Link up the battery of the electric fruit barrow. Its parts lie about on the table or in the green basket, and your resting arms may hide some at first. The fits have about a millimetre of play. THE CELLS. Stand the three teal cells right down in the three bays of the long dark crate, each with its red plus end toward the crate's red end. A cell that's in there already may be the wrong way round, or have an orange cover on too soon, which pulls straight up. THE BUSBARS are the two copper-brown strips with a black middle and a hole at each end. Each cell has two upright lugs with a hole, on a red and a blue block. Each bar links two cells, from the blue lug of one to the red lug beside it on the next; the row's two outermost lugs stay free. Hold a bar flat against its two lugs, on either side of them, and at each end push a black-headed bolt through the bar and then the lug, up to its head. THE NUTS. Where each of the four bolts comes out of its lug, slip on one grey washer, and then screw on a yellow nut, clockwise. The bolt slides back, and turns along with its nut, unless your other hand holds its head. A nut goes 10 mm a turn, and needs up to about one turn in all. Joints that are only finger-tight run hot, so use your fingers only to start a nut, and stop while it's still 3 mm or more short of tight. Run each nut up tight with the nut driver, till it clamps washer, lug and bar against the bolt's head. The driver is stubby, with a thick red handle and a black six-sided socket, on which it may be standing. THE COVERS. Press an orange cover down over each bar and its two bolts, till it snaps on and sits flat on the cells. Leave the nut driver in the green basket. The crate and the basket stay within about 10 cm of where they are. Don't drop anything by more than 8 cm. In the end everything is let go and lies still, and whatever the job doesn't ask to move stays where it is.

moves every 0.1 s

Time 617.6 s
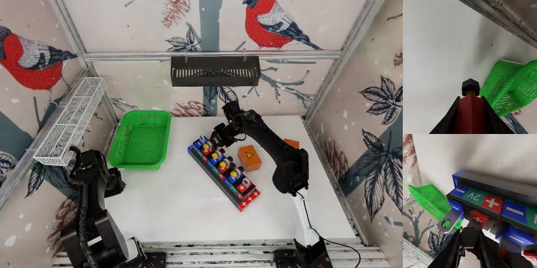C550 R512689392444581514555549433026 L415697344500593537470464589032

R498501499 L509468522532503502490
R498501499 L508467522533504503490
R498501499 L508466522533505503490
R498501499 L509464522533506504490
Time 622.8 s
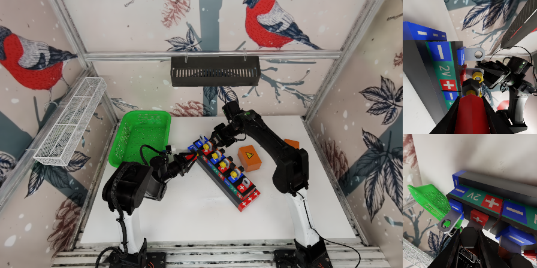C550 R512689392444581514555549433026 L495692377579505561506400500032

R498501499 L503485501507500498490
R498501499 L502486500507500498490
R498501499 L501489500505500498490
R498501499 L500493500504500499490
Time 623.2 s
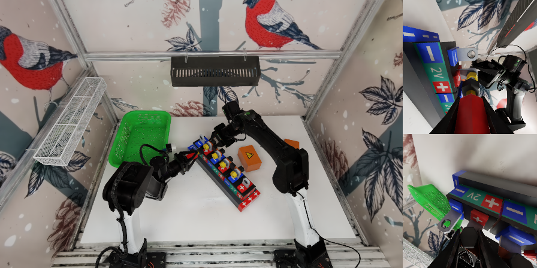C550 R512689392444581514555549433026 L495688378579501561505400495032

R498501499 L500497500
R498501499
R498501499
R498501499
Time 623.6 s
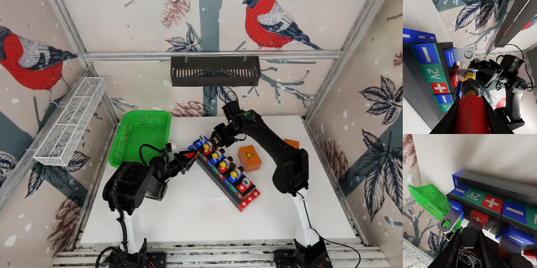C550 R512689392444581514555549433026 L495688378579500561504400493032

R498501499
R498501499
R498501499 L501502501505500505490
R498501499 L502502502511500509490
R498501499 L503502503517500513490
R498501499 L504503503519499516490
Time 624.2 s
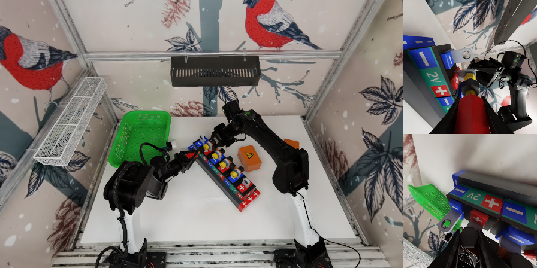C550 R512689392444581514555549433026 L496688378580499561511402484032

R498501499 L504502503521499517490
R498501499 L504502503522499517490
R498501499 L503503504522499517490
R498501499 L503504504521499518490
